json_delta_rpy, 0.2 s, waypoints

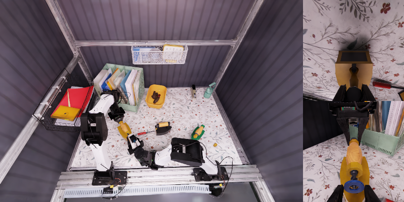R 212 188 99, 84 53 -12, 54 -84 -2, 26. L 340 271 103, -15 -9 -99, 54 -84 0, 21. Camera -118 57 883, 63 -2 -78, -4 -100 0

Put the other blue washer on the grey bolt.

{"right": {"position": {"x": 1.9, "y": 3.4, "z": 0.9}, "rotation": {"roll": 13.3, "pitch": 8.4, "yaw": 1.0}, "grip": 0.24}, "left": {"position": {"x": 0.3, "y": 0.1, "z": 0.0}, "grip": 0.11}}
